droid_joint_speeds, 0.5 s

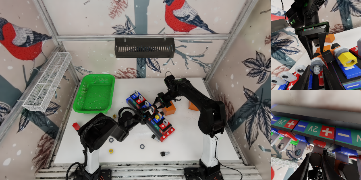R joints 20 118 104 -67 -40 72, 366 -65 140, -12 64 -76, -80 -52 -31, 26. L joints -39 109 36 72 15 31, 340 -26 142, 59 -80 -3, -70 -50 -50, 29. Camera -111 72 887, 64 -1 -77, -2 -100 0

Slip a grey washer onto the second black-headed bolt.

[0.00, 0.00, 0.01, 0.00, 0.00, 0.00, 1.00, -0.02, 0.03, 0.05, -0.02, -0.03, -0.11, 1.00]
